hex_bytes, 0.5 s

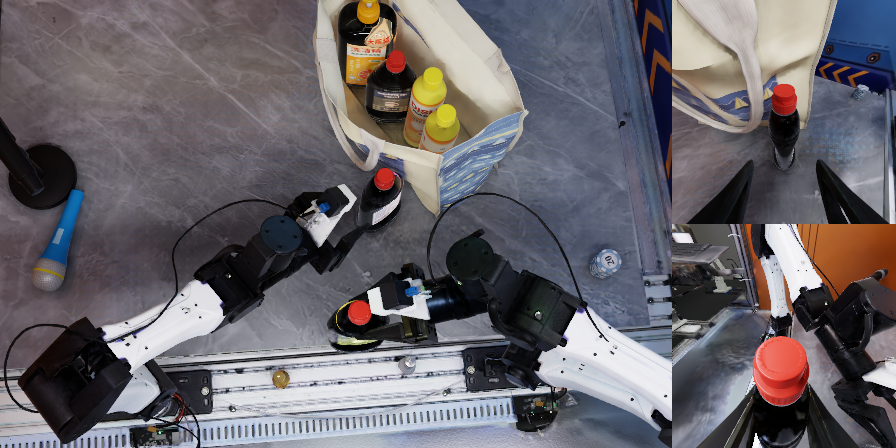R 36 1105 174, -93 33 -17, -17 1 99, 40. L 17 1211 351, 70 40 59, 64 0 -77, 65. Camera 1376, 0 96 27, 100 0 0

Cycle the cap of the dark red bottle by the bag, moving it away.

800800800800800800FFF7FE80789180C8067FB47E
